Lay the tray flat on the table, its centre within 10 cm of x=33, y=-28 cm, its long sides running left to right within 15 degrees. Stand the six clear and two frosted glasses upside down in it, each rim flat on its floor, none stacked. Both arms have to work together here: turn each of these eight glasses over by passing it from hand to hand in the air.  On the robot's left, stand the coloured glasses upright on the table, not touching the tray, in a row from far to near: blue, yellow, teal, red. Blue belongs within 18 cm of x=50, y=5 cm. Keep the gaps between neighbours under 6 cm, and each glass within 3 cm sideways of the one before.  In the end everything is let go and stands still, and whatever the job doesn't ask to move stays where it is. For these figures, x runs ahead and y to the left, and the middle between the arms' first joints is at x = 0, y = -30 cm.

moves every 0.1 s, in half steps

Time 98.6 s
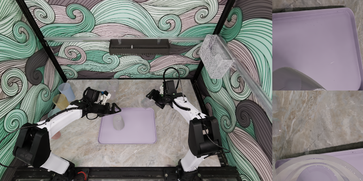C550 R527685389448570548571567479082 L470686365567569527575436481096

R414444462489508563490 L518422516505502437500
R414440462491508562490 L518420514507502436500
R413434466493508562490 L516416515507502436500
R416430468493508562490 L514416513507502436500
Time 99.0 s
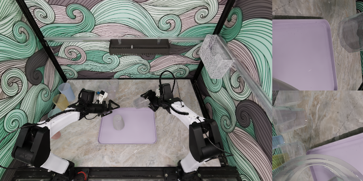C550 R514681384434558548548582468082 L470683368582550530555417489096

R418430469493508564490 L512412515509502438500
R420428469495508563490 L510412516509502438500
R422426468495508563490 L508414516510500440500
R427424471496508559490 L508420515510500440500
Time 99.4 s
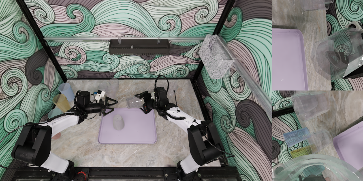C550 R503678380424543549524588459082 L471677370590528534532405494096

R434422475500508556490 L506424515508500442500
R452428481504508547490 L514426513510502448500
R467436486505508538490 L521422511513502451500
R485446491507506527490 L538426505517502463500
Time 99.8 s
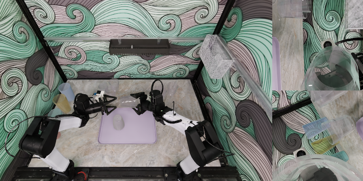C550 R495673378420531551505589455082 L473674374592509537510400498096

R494454493509504518490 L545436499517502471500
R498462492509500512490 L546444495516502482500
R497468488508498508490 L535454499515500486500
R497470488510498506490 L528460505514498490500
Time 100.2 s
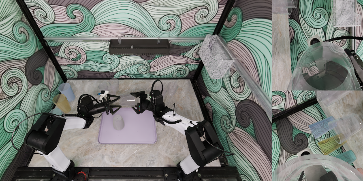C550 R494671378419528552501589454082 L480671373593501536502400497096

R499472488510498506490 L524464506515498492500
R497474488510498506490 L524464506515500494500
R498480490507498504490 L522460507517500494500
R497490495 L517460508517500494500
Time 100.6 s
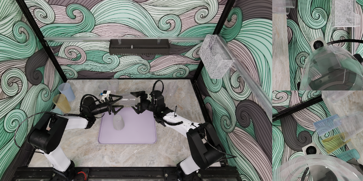C550 R495668377419524553499591458082 L483670373593500536501400497096

R497494497 L516466506514500497500
R497496497 L518468506514500497500
R498496499 L519470503512500497500
L516472504512500497500
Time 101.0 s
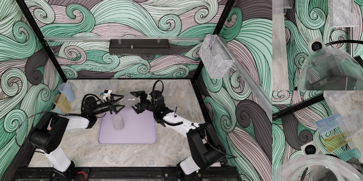C550 R494668377419523553499591459082 L485669373593499536500400496096

L509476504512500497500
L505476505510500498500
L505476505510500498500
L505476505510500498500
L505476505510500498500
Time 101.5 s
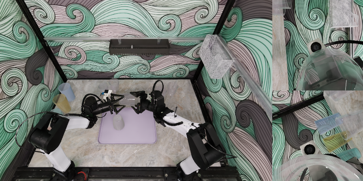C550 R494668377418523553499591459082 L485669373593498537500400495096

L505478503510502498500
L502484501508502498500
L502490500506502499500
L501494498
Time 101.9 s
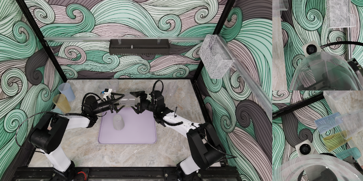C550 R494668377418523552499591459082 L486667374593497537500400493096

L501494498
L501494498
L501496498
hold
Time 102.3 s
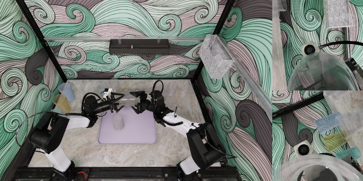C550 R494668377418523552499591459082 L486667374593496536499400492096

hold
hold
L500500498500500500460
L500500500500500500460
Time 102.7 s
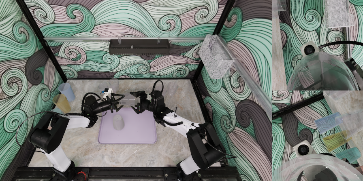C550 R494668377418523552499591459082 L486667374593496536499400491077

L500500498500500500478
L500502500500500500483
L500502500500500500483
L500502500500500500483
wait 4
R500500500500500500515
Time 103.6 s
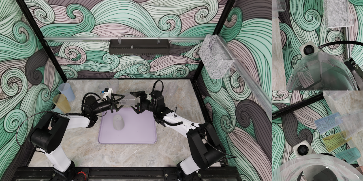C550 R494668377418523552499591459083 L486666374593496536499400491073

R500500500500500500515
R500500500500500500512
hold
R502504500 L500496498
R502504500 L500496498
R508504498 L500496498
R516504498 L500496498
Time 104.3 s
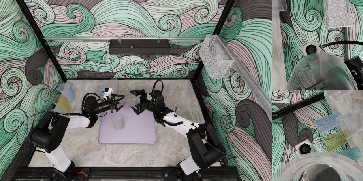C550 R494667377418523553499591459095 L486667374593496536499400491073

R537506499499498496500 L491496498
R555508498499498494500 L485496498500500502490
R566514500502496485500 L471498493502500508490
R569516503506494476500 L463502485502502516490
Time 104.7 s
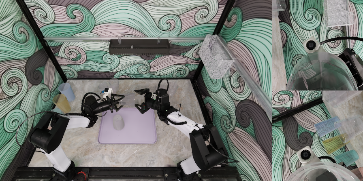C550 R502667379419525554501591459095 L485666374593497536500401490073

R564522509510490465500 L457508476501504529490
R550526512508486457500 L457512470502506539490
R543528514508482451500 L465518461502508547490
R541540514507482447500 L469524460501508551490
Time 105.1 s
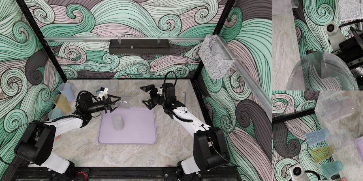C550 R512664384424535555519593467095 L479665369593511534517402485073

R543560514502482444500 L471528460502508555490
R547574513497484441500 L467532459500508558490
R550574516497486439500 L463536458500506558490
R554570517499488440500 L460536456499506560490
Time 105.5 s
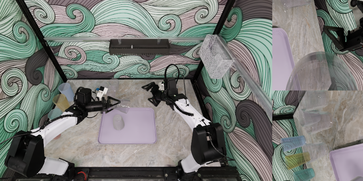C550 R518668388431551552544586474095 L476666365589532531540410480073

R556566519499488440500 L460536454499504560490
R558566518499490440500 L461532452501504560490
R559564520499490440500 L460530448501506560490
R558562518501490440500 L460528446501506560490
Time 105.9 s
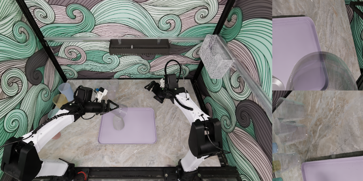C550 R525671393444564553566573481095 L472669360578554530561425476073

R561560520501490440500 L456524449503506559490
R561560522501490440500 L454522450503504561490
R562558524499490440500 L452520450503504561490
R564556523499492440500 L450518451503502561490
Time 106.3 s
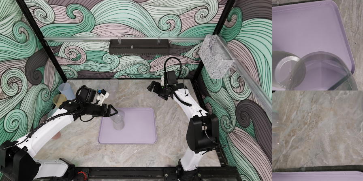C550 R532675398460574555583554488095 L469671354563572529578445470073

R564554523499492440500 L447518452503502561490
R566552523501492440500 L445516452503502561490
R564550523500492442500 L446512456505500559490
R559548520499494447500 L447510462505500552490
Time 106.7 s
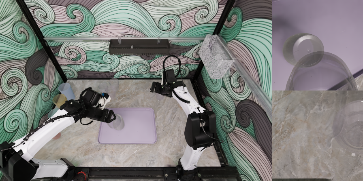C550 R539678402477579557595531495095 L466673347543585530588468464073

R552544518499494455500 L449508468504498547490
R545540513497496462500 L452504473502496539490
R538536511496496468500 L455502476503496534490
R532534513497498472500 L460500479502496531490
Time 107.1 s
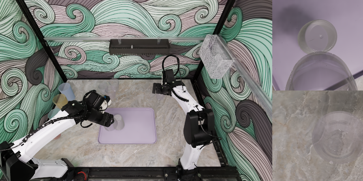C550 R544680405489580558599515498095 L463674344530590531591483462073

R530532511498498476500 L462502479501496529490
R525530510497500480500 L465498482502496522490
R523530511497500480500 L467498484502496522490
R524532513497500480500 L467498484500496523490
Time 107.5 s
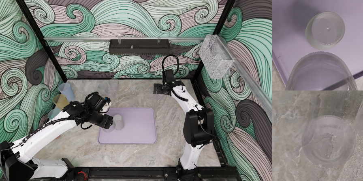C550 R547680406495580560600507500095 L461675342522592532592491461073

R519530510496500484500 L469496485501496518490
R515528509497502488500 L472496488500494515490
R512526505496502493500 L473498490499494513490
R509524504497502495500 L475498490499494511490
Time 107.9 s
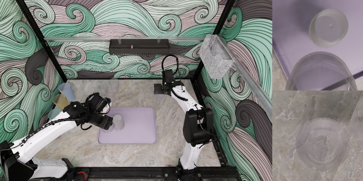C550 R548681406497580560600503500095 L460675342520592533592495460073

R509526502495502495500 L477498491498494509490
R509526502495502495500 L477498491498494509490
R506526500493502498500 L482496492498494507490
R506520499 L486496495499496504490
